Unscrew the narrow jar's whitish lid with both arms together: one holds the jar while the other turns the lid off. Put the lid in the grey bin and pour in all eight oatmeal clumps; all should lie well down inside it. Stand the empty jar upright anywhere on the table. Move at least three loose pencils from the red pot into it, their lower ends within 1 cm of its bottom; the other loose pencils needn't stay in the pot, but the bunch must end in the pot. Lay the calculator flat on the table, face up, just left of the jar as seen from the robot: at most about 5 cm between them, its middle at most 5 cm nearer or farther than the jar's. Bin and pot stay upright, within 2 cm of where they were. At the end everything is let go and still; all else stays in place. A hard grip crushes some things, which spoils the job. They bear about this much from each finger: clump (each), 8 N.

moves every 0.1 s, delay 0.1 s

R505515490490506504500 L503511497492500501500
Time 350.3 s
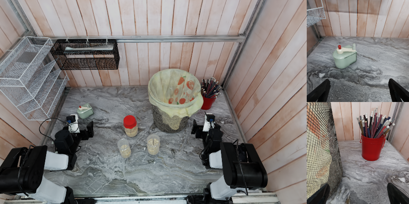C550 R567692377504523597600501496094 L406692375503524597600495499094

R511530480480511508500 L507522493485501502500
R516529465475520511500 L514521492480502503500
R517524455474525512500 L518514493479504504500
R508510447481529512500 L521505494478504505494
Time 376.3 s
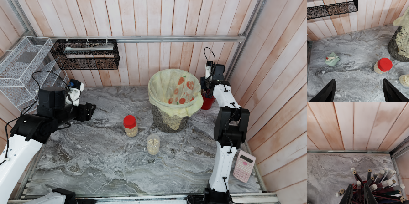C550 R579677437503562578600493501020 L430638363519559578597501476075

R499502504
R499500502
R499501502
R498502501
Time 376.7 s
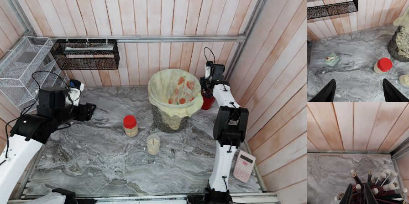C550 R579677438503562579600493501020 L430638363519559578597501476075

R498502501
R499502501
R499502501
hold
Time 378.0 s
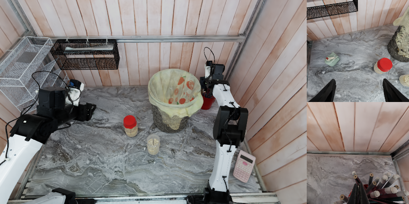C550 R578677439502561579600493502004 L430638363519559578597501476075

R500498497495501500500
R501491498494502500496
R502488499494503500496
R502482500495505499496
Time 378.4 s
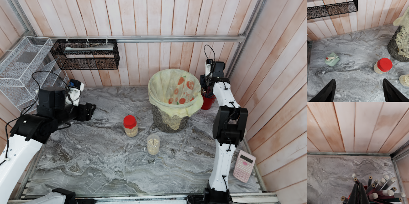C550 R578672441502562579600493503004 L430638363519559578597501476075

R503479500496508499496
R503470502501509498496
R503461504506510498496
R503453502511510498496
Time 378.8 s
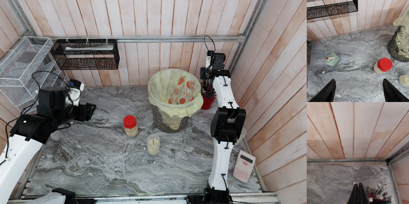C550 R577659444507558581600492497004 L430638363519559578597501476075

R505446501516511499496
R504441497520510499496
R502426493525509500496
R499413486530506500496
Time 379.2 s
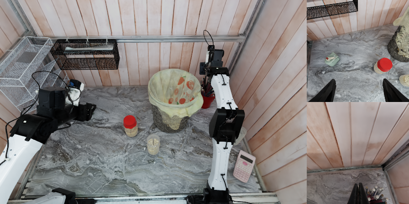C550 R577653445514550586599491490004 L430638363519559578597501476075

R497403481534504501496
R497410473531502501496
R498422469526500502496
R513447452512503503496
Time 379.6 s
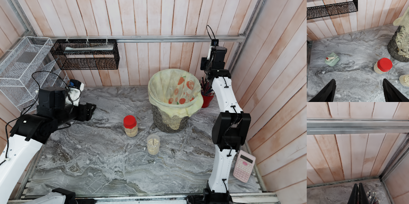C550 R576633440515528595599494486004 L430638363519559578597501476075

R528469438500505504496
R541481427494508504496
R552487421493511505496
R551495419492512505496
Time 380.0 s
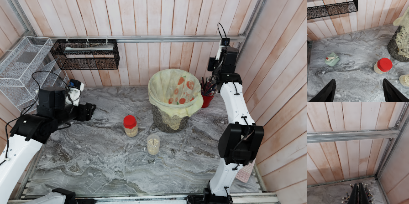C550 R585625421520529594598497480004 L430638363519559578597501476075

R545502420491512505496
R541508422491512505496
R540511422491513505496
R540514421492514505496
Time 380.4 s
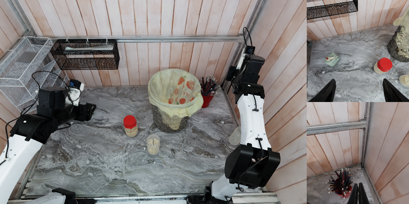C550 R601625398531536588594498467004 L430638363519559578597501476075

R539515421493515505496
R537515425495516504496
R535514430497516503496
R523523451499511501496
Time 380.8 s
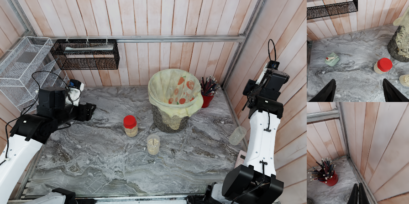C550 R615628376545541580587499451004 L430638363519559578597501476075

R512531469500507500496
R503537485501503500496
R499534493503502499496
R499527495505502497496
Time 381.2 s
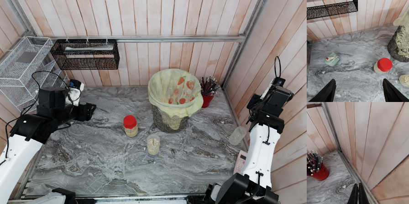C550 R618642369548546575585499447004 L430638363519559578597501476075

R499521496506502496496
R499521497507502496496
R498524500507502496496
R497530499506502497496
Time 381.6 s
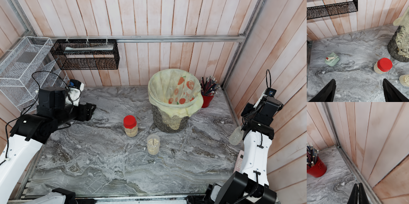C550 R617655369547545576585500447004 L430638363519559578597501476075

R498532497506502497496
R500529495505502497496
R501527494504502497496
R501523494502502499496
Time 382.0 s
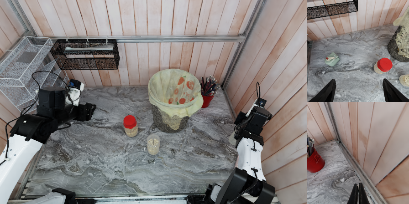C550 R615668368547545576585500448004 L430638363519559578597501476075

R500525493500502500496
R501517493
R501509493
R502502495501503499525
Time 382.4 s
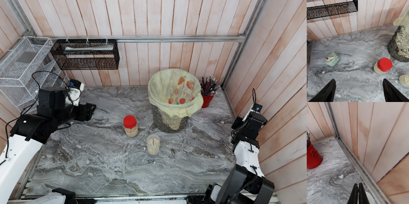C550 R615675367546546576585500448004 L430638363519559578597501476075

R503500495501503499525
R502501494501503499518
R502502494
R501502494
